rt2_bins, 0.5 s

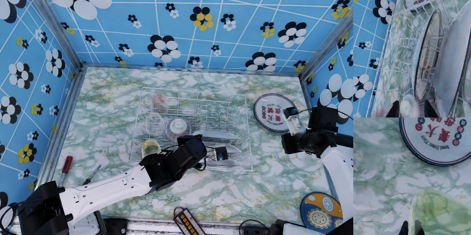R 318 -355 144, 39 0 -92, 23 -97 9, 7. L 282 -33 195, 71 -44 -56, -68 -22 -69, 28. Camera 10 39 865, 47 1 -88, 5 -100 1

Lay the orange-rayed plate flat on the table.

0 128 128 127 128 129 128 255 129 128 129 128 127 128 178
